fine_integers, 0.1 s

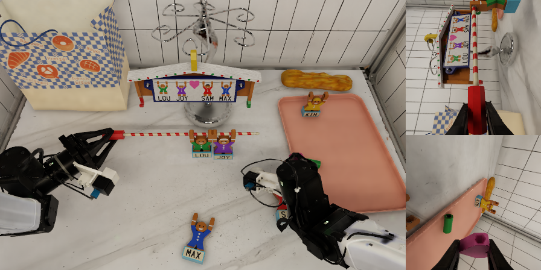R 331 -220 106, 86 -20 -46, 49 9 87, 34. L 374 207 154, 67 -74 0, -4 -4 -100, 20. Camera 4 5 714, 56 -1 -83, -1 -100 1
33078,-21985,10566,15257,14828,6984,3391,37432,20733,15386,-7505,17917,-18292,1952

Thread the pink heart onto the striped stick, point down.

35051,-20228,14953,13892,12325,9192,0,37411,20714,15386,-7511,17925,-18305,0
